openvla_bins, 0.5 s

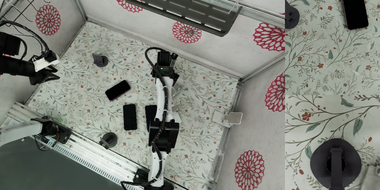R 131 -113 828, 24 -10 96, 85 50 -16, 92. L -381 -91 638, 46 6 89, 39 88 -26, 31. Camera 853, 0 -30 -95

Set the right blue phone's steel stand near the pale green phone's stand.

129 128 128 128 128 128 114 128 128 128 128 128 128 88
